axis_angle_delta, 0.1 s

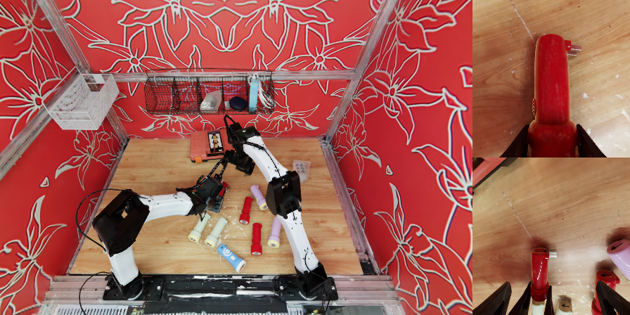R 437 -53 120, 8 20 -98, -32 -92 -22, 91. L 336 36 33, 52 -18 -84, -35 -94 -2, 45. Camera -127 -66 882, 64 1 -77, 0 -100 -1

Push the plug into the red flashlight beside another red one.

right position: -0.4 0.8 0.2; rotation: 0.46 -0.88 0.13 0.4; gripper: 9.1
left position: 0.0 -0.3 5.2; rotation: -0.46 -0.89 0.00 3.5; gripper: 2.8
